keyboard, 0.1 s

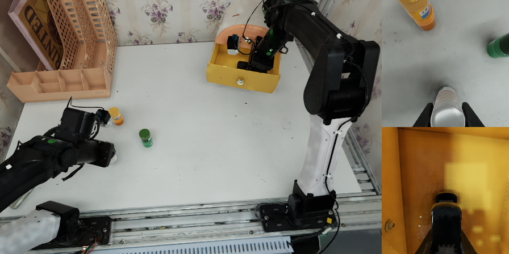R 192 581 583, -26 95 17, 23 -11 97, 26. L -257 660 324, 12 89 45, 97 0 -25, 34. Camera 718, -1 85 53, 100 1 0

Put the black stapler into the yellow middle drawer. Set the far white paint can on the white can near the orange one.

R> x5 L> x5
